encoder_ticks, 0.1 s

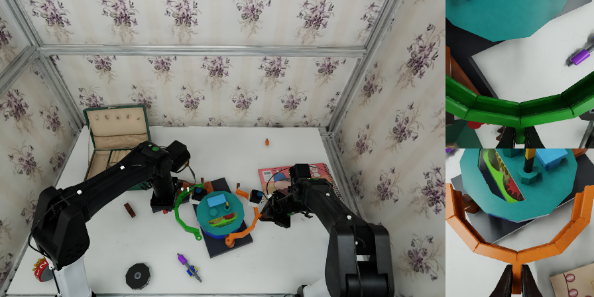R joints -1 88 54 -49 -33 -78, 268 -208 79, 10 56 -82, 99 -17 0, 9. L joints -36 109 95 -77 3 56, 280 93 121, -5 -3 -100, -100 3 5, 9. Camera -113 -62 867, 65 -1 -76, 0 -100 2
2041,3051,2657,1486,1669,1162,9,1643,3287,3123,1172,2085,2686,9

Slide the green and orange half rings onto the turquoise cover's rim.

2041,3048,2656,1484,1665,1162,0,1629,3335,3157,1210,2063,2711,0
